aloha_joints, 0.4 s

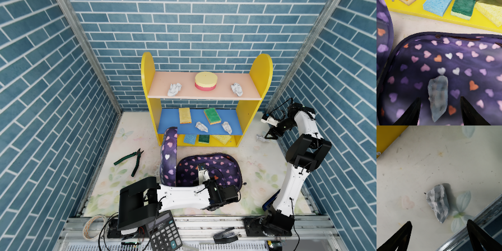R joints -24 140 132 -77 -18 -72, 472 -458 83, 22 26 -94, 74 -67 -1, 81. L joints -78 108 72 -48 -43 -87, 186 -19 79, 68 7 -73, 17 -98 7, 59. Camera -57 61 798, 64 -1 -77, -1 -100 1
[-1.353, 1.884, 1.263, -0.842, -0.747, -1.521, 0.63, -0.421, 2.436, 2.303, -1.340, -0.316, -1.253, 0.86]

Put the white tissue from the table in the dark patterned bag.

[-1.370, 1.866, 1.275, -0.969, -0.759, -1.539, 0.63, -0.421, 2.448, 2.321, -1.369, -0.319, -1.265, 0.87]
